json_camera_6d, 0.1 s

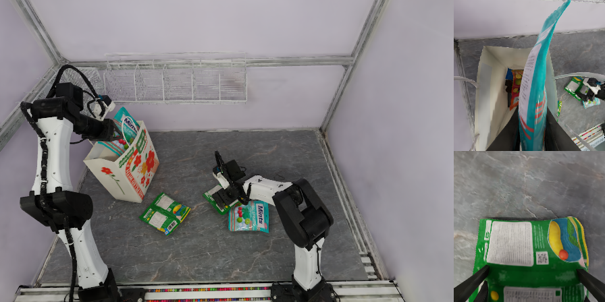R -1 180 965, -29 30 91, 77 -49 40, 97. L -385 -53 810, 29 19 94, 95 2 -30, 28. Camera 881, 0 -64 -77
{"right": {"position": [-0.001, 0.180, 0.965], "rotation": [-0.564, -0.820, 0.094, 0.775, -0.486, 0.404], "gripper": 0.097}, "left": {"position": [-0.385, -0.053, 0.810], "rotation": [0.079, -0.982, 0.170, 0.954, 0.025, -0.298], "gripper": 0.028}}

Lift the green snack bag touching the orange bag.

{"right": {"position": [-0.003, 0.183, 0.968], "rotation": [-0.569, -0.818, 0.088, 0.771, -0.493, 0.403], "gripper": 0.098}, "left": {"position": [-0.385, -0.006, 0.865], "rotation": [0.118, -0.931, 0.345, 0.957, 0.013, -0.291], "gripper": 0.020}}
